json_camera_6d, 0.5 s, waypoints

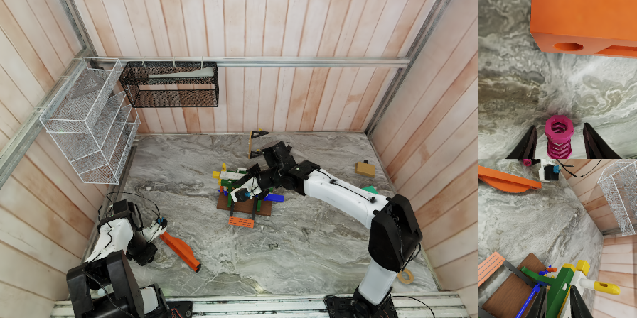R -6 92 825, -80 28 53, -39 -91 -11, 24. L -314 323 852, -1 63 77, 83 44 -35, 47. Camera 887, 0 -63 -78
{"right": {"position": [-0.006, 0.092, 0.825], "rotation": [-0.456, 0.299, -0.839, -0.394, -0.912, -0.111], "gripper": 0.024}, "left": {"position": [-0.314, 0.323, 0.852], "rotation": [0.562, -0.637, 0.528, 0.827, 0.438, -0.353], "gripper": 0.047}}

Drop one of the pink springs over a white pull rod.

{"right": {"position": [-0.006, 0.092, 0.825], "rotation": [-0.456, 0.299, -0.838, -0.394, -0.912, -0.111], "gripper": 0.024}, "left": {"position": [-0.314, 0.322, 0.856], "rotation": [0.570, -0.642, 0.513, 0.822, 0.444, -0.358], "gripper": 0.047}}
